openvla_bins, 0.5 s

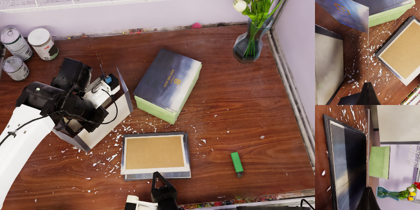R -2 216 793, -29 -69 67, -3 -69 -72, 2. L -163 29 747, 26 18 95, 71 63 -31, 1. Camera 874, -2 -43 -90

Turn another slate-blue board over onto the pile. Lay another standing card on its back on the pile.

128 128 128 128 128 128 0 128 128 128 128 128 128 0
